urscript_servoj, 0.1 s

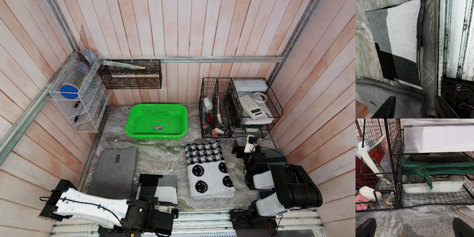R joints -3 88 10 69 4 1, 356 -332 102, 97 -11 -19, -12 -99 0, 88. L joints -99 63 50 -81 -24 -4, 46 159 124, 41 -1 -91, -91 10 -41, 44. Camera -102 48 885, 63 -1 -77, -2 -100 0
servoj([-0.0449, 1.5445, 0.1689, 1.1969, 0.0644, 0.0103]) # right
rq_move(0) # right
servoj([-1.7284, 1.1022, 0.8640, -1.4087, -0.4226, -0.0684]) # left
rq_move(126) # left

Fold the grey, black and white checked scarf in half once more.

servoj([-1.7284, 1.1083, 0.8767, -1.3985, -0.4008, -0.0578]) # left
rq_move(123) # left
